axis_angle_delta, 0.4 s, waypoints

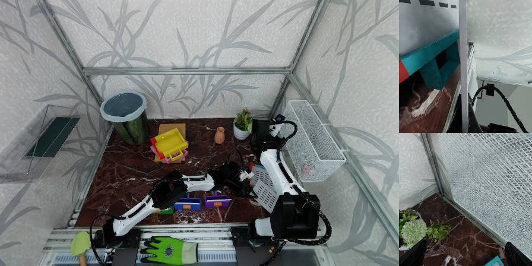R 388 -419 272, 59 -69 -42, -75 -66 1, 91. L 168 -331 59, -42 -86 -29, -15 -25 96, 4. Camera -116 -58 893, 64 -1 -77, -1 -100 0

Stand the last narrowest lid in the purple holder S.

right position: 0.0 0.0 0.0; rotation: 0.07 0.08 0.99 0.5; gripper: 9.1
left position: 0.8 0.2 -0.4; rotation: 0.61 0.09 0.79 3.0; gripper: 0.0
